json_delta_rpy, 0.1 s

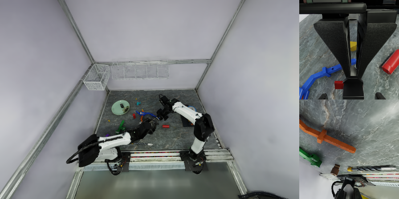R 262 -25 136, -16 54 -83, -71 -65 -28, 9. L 230 9 146, 70 -52 -49, -70 -65 -30, 47. Camera -108 38 889, 62 0 -78, -2 -100 -1

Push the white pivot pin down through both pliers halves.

{"right": {"grip": 0.00}, "left": {"grip": 0.51}}
